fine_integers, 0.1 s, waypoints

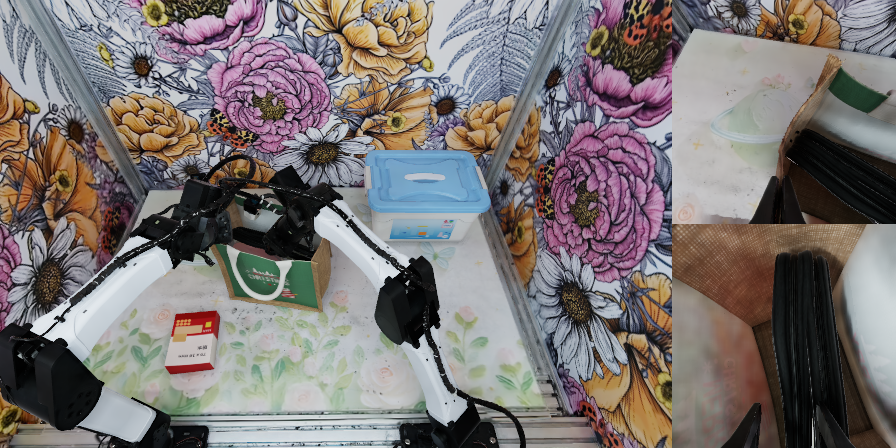R 384 78 183, 19 52 -83, 89 -44 -8, 37. L 403 211 237, 72 12 -69, 16 -99 -1, 5. Camera -139 -67 879, 65 -1 -76, -1 -100 0
38442,7803,18344,-23084,-13989,-6326,3652,40334,21098,23727,-28123,-2210,-12126,506

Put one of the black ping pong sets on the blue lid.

39129,8909,13903,-23055,-13995,-6235,3660,40325,21017,23673,-28194,-2141,-12019,0
